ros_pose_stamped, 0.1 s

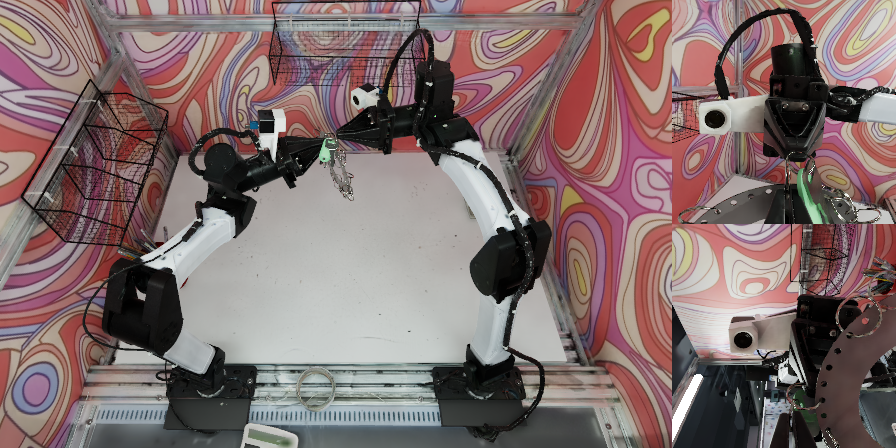R 359 -1 445, -22 97 -2, 1 -2 -100, 2. L 352 42 422, 28 -93 24, -96 -27 6, 2. Camera -184 -1 937, 56 2 -83, 1 -100 -2
right_pose: {position: {x: 0.3590, y: -0.0008, z: 0.4448}, orientation: {x: -0.711, y: -0.081, z: 0.077, w: 0.694}}
right_gripper: {position: 0.0016}
left_pose: {position: {x: 0.3521, y: 0.0421, z: 0.4218}, orientation: {x: 0.505, y: -0.354, z: 0.616, w: 0.489}}
left_gripper: {position: 0.0021}

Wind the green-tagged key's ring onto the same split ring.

right_pose: {position: {x: 0.3621, y: 0.0000, z: 0.4369}, orientation: {x: -0.713, y: -0.068, z: 0.084, w: 0.692}}
right_gripper: {position: 0.0000}
left_pose: {position: {x: 0.3538, y: 0.0431, z: 0.4209}, orientation: {x: 0.510, y: -0.352, z: 0.614, w: 0.489}}
left_gripper: {position: 0.0000}
